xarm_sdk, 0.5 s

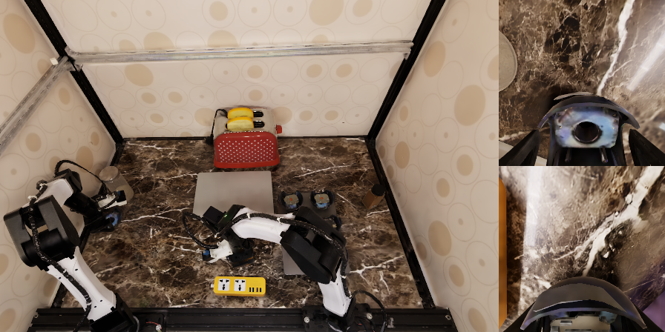R 199 -27 23, -1 -1 -100, 97 24 -1, 72. L 352 457 31, 7 -17 -98, -90 -44 1, 87. Camera -110 -72 903, 61 0 -79, -4 -100 -3
right.set_servo_cartesian([198.8, -27.4, 22.9, -179.5, 0.8, 103.6])
right.set_gripper_position(655)
left.set_servo_cartesian([352.3, 456.6, 30.6, 179.4, -10.4, -63.7])
left.set_gripper_position(798)

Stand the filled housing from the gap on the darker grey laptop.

right.set_servo_cartesian([192.8, -84.0, 69.0, -180.3, 0.1, 97.9])
right.set_gripper_position(557)
left.set_servo_cartesian([351.6, 453.0, 20.4, 179.4, -10.1, -64.4])
left.set_gripper_position(786)
